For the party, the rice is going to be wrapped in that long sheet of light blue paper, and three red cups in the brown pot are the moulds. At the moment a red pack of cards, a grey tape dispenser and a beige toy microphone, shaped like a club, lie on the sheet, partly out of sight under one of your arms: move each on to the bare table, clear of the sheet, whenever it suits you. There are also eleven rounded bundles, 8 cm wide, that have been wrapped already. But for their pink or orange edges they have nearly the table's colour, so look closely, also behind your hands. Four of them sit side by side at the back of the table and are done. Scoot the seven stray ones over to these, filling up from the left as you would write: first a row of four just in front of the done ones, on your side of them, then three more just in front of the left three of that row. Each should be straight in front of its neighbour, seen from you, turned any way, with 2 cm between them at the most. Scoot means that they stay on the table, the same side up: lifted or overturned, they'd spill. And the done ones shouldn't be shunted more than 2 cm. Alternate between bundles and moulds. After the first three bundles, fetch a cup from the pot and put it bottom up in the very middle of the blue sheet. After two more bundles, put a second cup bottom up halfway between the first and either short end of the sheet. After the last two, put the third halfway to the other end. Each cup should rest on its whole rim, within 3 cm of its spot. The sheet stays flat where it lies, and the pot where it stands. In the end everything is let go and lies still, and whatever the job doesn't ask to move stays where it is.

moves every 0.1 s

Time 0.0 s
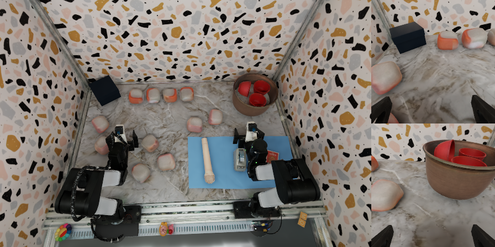C560 R578721370497526596600494505094 L428721363484529594599509514094

R498498490496501501491 L496500501497503501466
R496497480492502501491 L491500503495506503466
R494496467487503502500 L486498506492509505482
R494503458482504503500 L486494509490514506500
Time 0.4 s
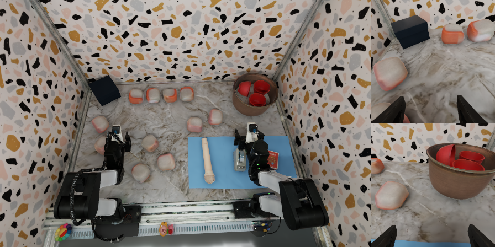C560 R575715364496528596600496505086 L422722362484535592599512512061

R498518460478505502500 L493493510491515505500
R500531456472507502500 L495497508489517506500
R500535454470507502500 L496502506487519506500
R500524459475507501500 L495501505488517505500
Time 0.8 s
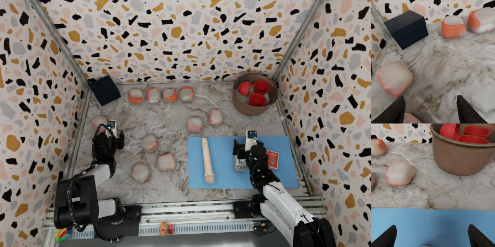C560 R573719352496546589600499504086 L416721365492545589599517500061

R501514458477508501500 L493498506488519506500
R501514455476508501500 L492498505486521507500
R504511465481508500500 L495498504489517505500
R506512466483508500500 L495502503487518505500
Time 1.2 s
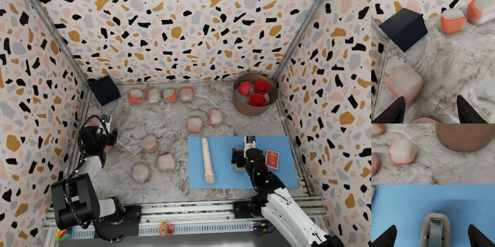C560 R571721341498561579600501502086 L410719367500553585596523486061

R506511467484508500500 L494509501484520505500
R503508469486507500500 L486507503482521506500
R504504473489507500500 L484503503483521506500
R506502480492507500500 L487504501482523506500
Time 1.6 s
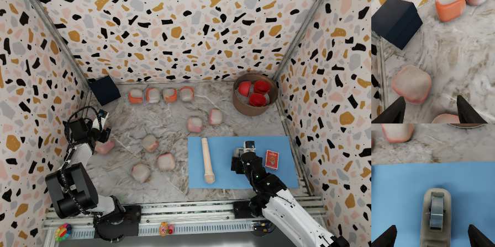C560 R570725332499572570600502499086 L403719371507566574591526468061

R507500484494506499500 L489506498481523505500
R506497490496505499500 L488507496480523505500
R504494493498504499500 L488507495479522505500
R504493497500504499500 L488507494479522505500
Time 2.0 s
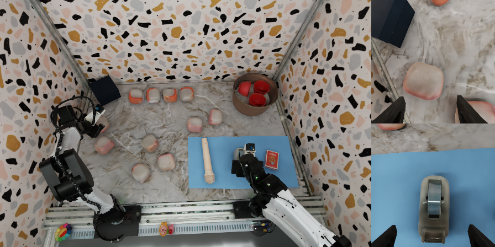C560 R571726328501576565600502496086 L395719374513579560581527448061

R504493499501503499500 L487508492479522504500
R504492500501503499500 L485511490478521505500
R504492501502503499500 L483514489477520505500
R504491502502502499500 L483515488477519505500
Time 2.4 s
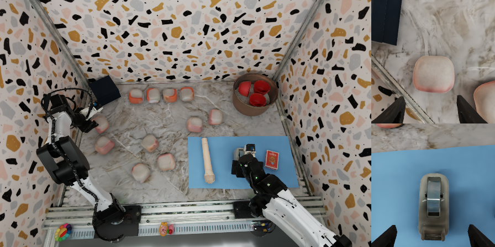C560 R571727328501576565600502495086 L387720378516589543567522430061

R504491502502502499500 L483515487477519505500
R503492502 L484514485478518505500
R502495501 L486512484479516504500
R502499500 L490511482481513502500
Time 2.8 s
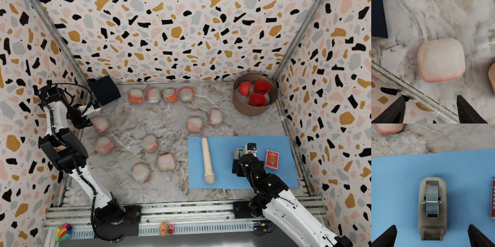C560 R571725328503575566600502494086 L380723380513596526553516417061

L496508481484509500500
L498508481486507499500
L498507483487507499500
L497506487488507499500
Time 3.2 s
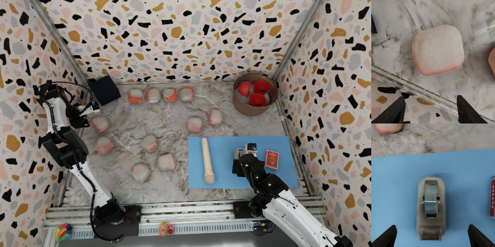C560 R572725328503575566600501494086 L377723379511598517547510412061

L496507487488506499500
L497508486487506499500
L498507486487506499500
L501506485489504498500
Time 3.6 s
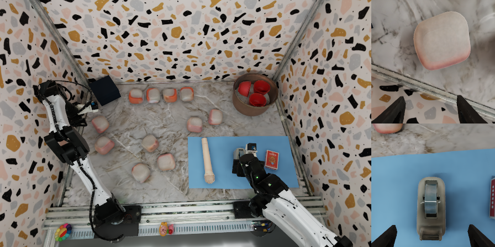C560 R572725328503575566600501494086 L373724380509599512542507409061

L505506483491503496500
L508505483492502495500
L507504486493501496500
L506504487494501496500
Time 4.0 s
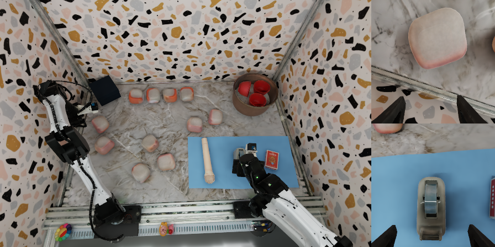C560 R572725328503575566600501494086 L374725379509599509540505409061

L506504488494500496500
L505504490495500496500
L504504492496500497500
L502502496
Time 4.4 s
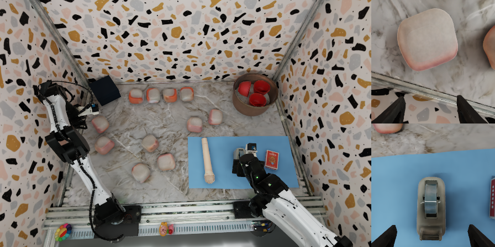C560 R572725328503575566600501494086 L375726377512599504540499408061

hold
hold
hold
hold
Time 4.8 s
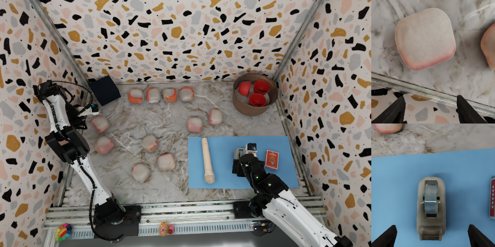C560 R572725328503575566600501494086 L375726376512599504540499408061

hold
L500503504501501500500
L500507506501502500500
L500509507501503500500
L500511509501503500500
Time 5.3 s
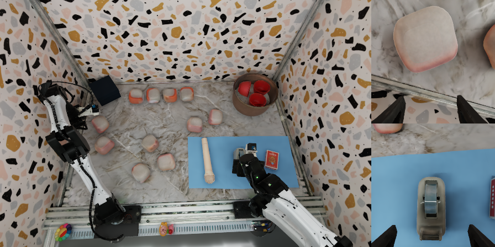C560 R572725328503575566600501494086 L374728377512599503539498408061

L503518509
L507525509
L509529507
L508526508
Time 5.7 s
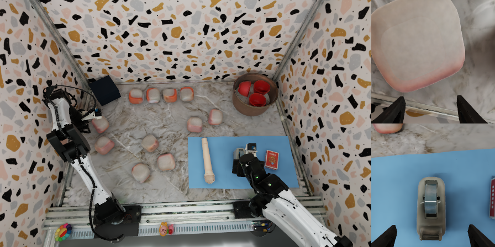C560 R572725328503575566600501494086 L375737376514599500538494408061

L516513514505498501500
L524504517506495501500
L536495519506488500500
L543486521508482499500
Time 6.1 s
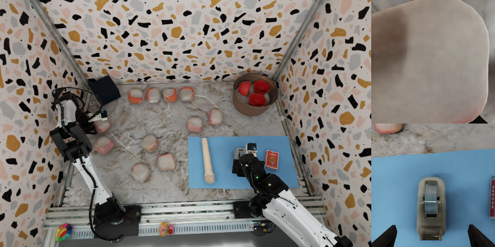C560 R572725328503575566600501494086 L381744378514599501543495410061

L537486517507484498500
L539486516507482497500
L540486518508479497500
L535486515507482497500
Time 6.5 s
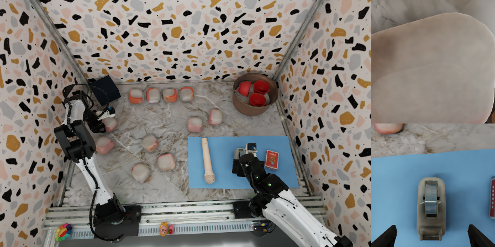C560 R572725328503575566600501494086 L392744380515599504557495418061

L542486519508484496500
L545486521509485496500
L545486520509485496500
L548486521509483495500
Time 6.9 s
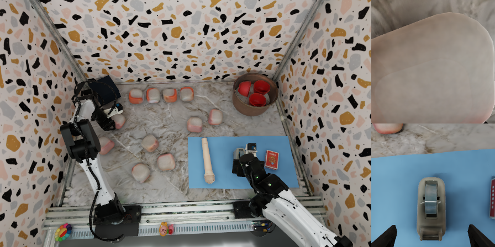C560 R572725328503575566600501494086 L403744384516598509568496427061

L550486522510479495500
L537486518509483496500
L533486518509480496500
L529486518509477497500
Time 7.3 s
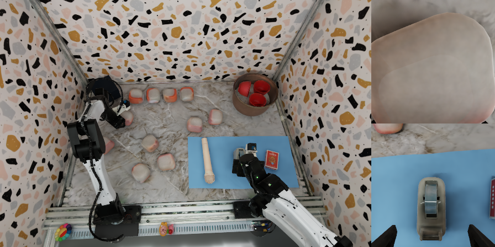C560 R572725328503575566600501494086 L414744388516598515579497439061

L530486521509474497500
L531486524509475498500
L526486524509479499500
L519487522509482500500
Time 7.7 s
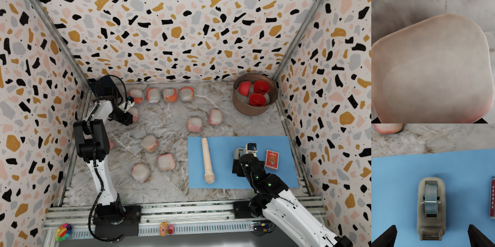C560 R572725328503575566600501494086 L423743392514597521590496456061

L512487521508485501500
L508488520508487501500
L507488520508489502500
L508488522509491502500
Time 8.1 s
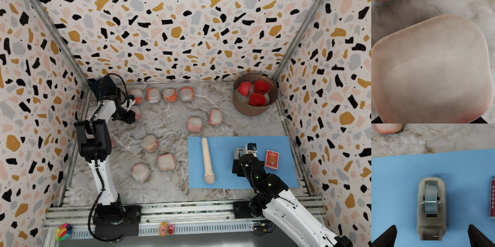C560 R572725328503575566600501494086 L425743393512597522594496467061

L508488523509492502500
L508488524509493502500
L508489524509493502500
L506492521508494502500
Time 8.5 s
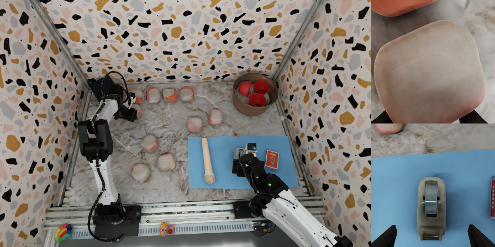C560 R572725328503575566600501494086 L427742396511596525596497472061

L504494518507496502500
L503494516507497502500
L502494515507498502500
L502494515507498502500
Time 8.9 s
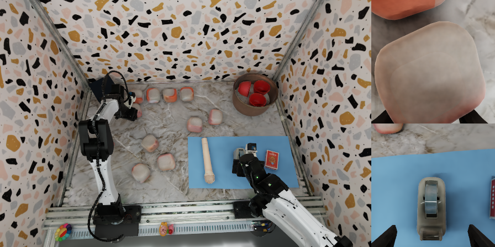C560 R572725328503575566600501494086 L427742397510596526597497474061

L502494515507499502500
L501494513507499502500
L501495510505499501500
L500496507503499501500
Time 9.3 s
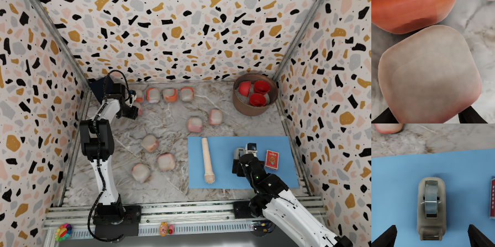C560 R572725328503575566600501494086 L428741400508595530597499475061

L499498502
L499498501
hold
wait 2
R500508506
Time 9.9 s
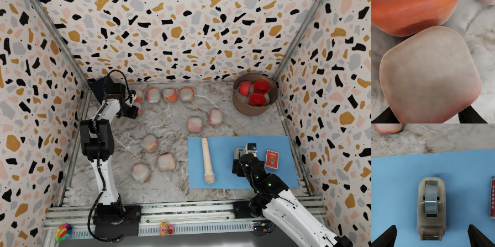C560 R571725328503575566600502494086 L428741400508595531597500475061

R500516512
R500523516500501499500
R499522518
R497512517
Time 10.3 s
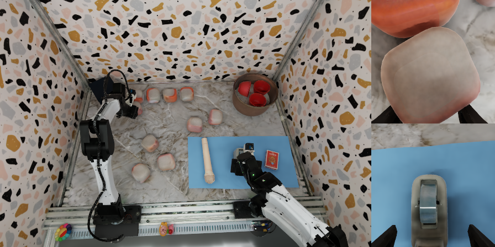C560 R572733331506577563600500492086 L428740400508595531597500475061

R497506517504499501500
R497505516504499501500
R498507513503499501500
R499507510
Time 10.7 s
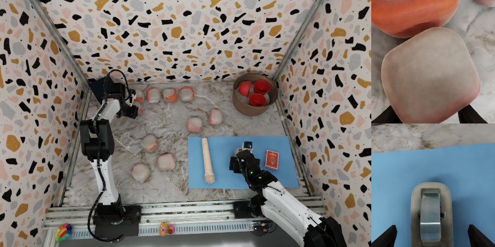C560 R572736334505577564600501491086 L428740401508595531597500475061

R499505509
R499504509
R500505508
R500505507
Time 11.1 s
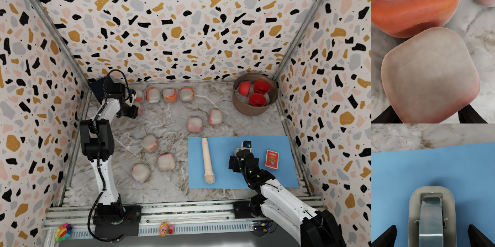C560 R572738336505576564600501491086 L428740400508595531597500475061

R500505506
R500503505
R501502503
R501500502
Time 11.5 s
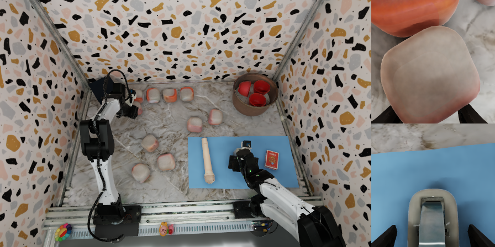C560 R571739337504576565600502492086 L428740400508595531597500475061

hold
hold
hold
R501501500500499499494
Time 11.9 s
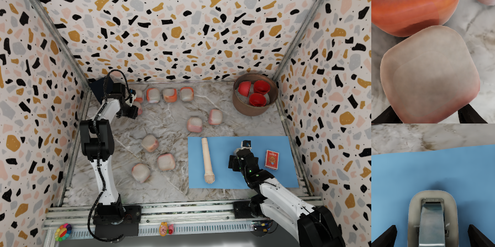C560 R572739338504575565600502492084 L428740400508595531597500475061

R500501500500499499494
R500501499499500499488
R500501500499500500488
R500500500500500500488
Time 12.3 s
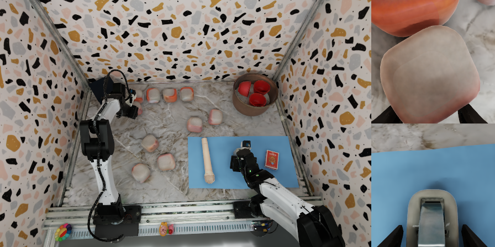C560 R572739338504576565600501493069 L428740400508595531597500475061

R500499500500500500488
R500499500500500500488
R500499500500500500488
R500499500500500500488
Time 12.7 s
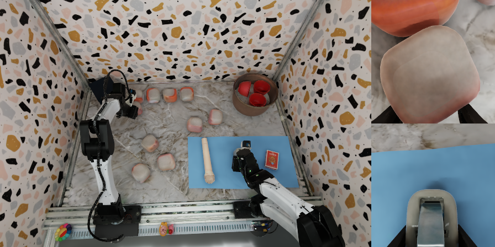C560 R572739338504576565600501493055 L428740400508595531597500475061

R500499500500500500488
R499499500500500500494
R499499500500500500494
R500487501500500500494 L498491492
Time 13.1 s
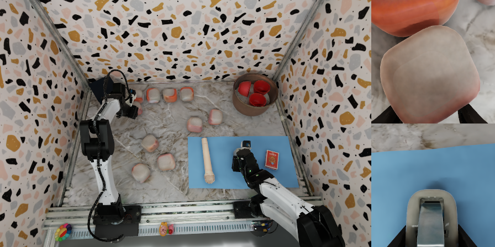C560 R572739337504576565600501493055 L428740400508595531597500475061

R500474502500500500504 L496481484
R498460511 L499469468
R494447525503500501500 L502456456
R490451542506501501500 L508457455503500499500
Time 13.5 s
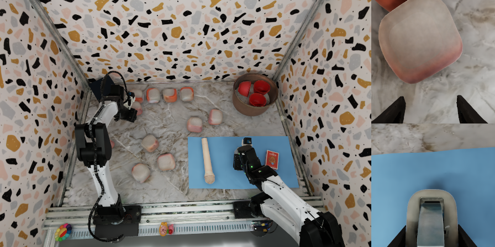C560 R571732338505579560600499493055 L428733390508595529597500475061

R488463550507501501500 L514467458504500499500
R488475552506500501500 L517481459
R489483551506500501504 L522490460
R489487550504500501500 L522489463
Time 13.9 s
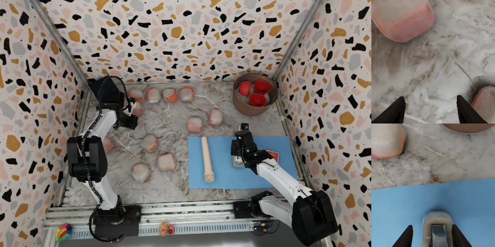C560 R568726352505578562600499492046 L434727376509595529597499474061

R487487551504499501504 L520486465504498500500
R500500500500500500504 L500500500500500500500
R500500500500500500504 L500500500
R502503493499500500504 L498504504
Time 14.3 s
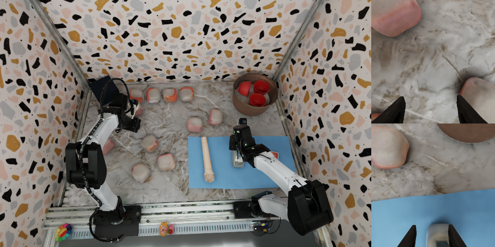C560 R567725357505578562600500492037 L437724373510595530597499474061

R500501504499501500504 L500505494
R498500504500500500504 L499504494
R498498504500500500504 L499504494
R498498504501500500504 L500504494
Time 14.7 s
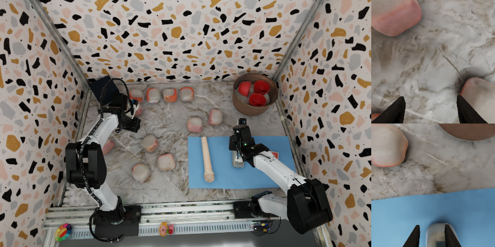C560 R567726357506579562600499492029 L437725373509595530597499474061

R498498504501500500504 L500504494
R499498504500500500504 L500503495
R500498503501500500504 L499501497
R500498502501500500504
